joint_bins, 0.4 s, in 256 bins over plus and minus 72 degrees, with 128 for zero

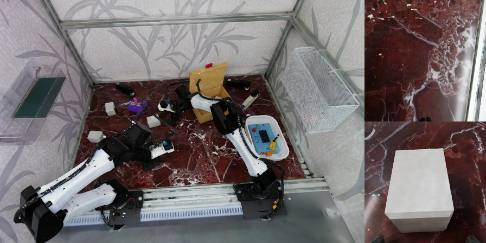R joints 31 153 120 -29 -57 -55, 414 117 13, -21 85 -47, 97 23 -3, 67. L joints -42 51 39 -49 19 30, 122 112 131, 11 -56 -82, -98 -20 0, 0. Camera -199 32 872, 57 -2 -82, -6 -100 -2

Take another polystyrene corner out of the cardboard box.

125 127 129 124 127 125 181 128 128 128 128 128 128 0
